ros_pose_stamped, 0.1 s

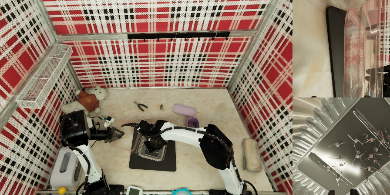R 221 59 48, 9 4 -100, 52 -86 1, 18. L 295 261 49, 21 -90 -39, -8 -41 91, 48. Camera -148 64 899, 66 5 -75, 5 -100 -3
right_pose: {position: {x: 0.2210, y: 0.0586, z: 0.0475}, orientation: {x: -0.962, y: -0.269, z: -0.047, w: 0.008}}
right_gripper: {position: 0.0175}
left_pose: {position: {x: 0.2952, y: 0.2612, z: 0.0488}, orientation: {x: 0.833, y: 0.023, z: 0.114, w: 0.541}}
left_gripper: {position: 0.0480}

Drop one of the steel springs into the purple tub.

right_pose: {position: {x: 0.2196, y: 0.0617, z: 0.0318}, orientation: {x: -0.967, y: -0.248, z: -0.053, w: 0.010}}
right_gripper: {position: 0.0171}
left_pose: {position: {x: 0.2950, y: 0.2611, z: 0.0490}, orientation: {x: 0.833, y: 0.024, z: 0.113, w: 0.542}}
left_gripper: {position: 0.0479}
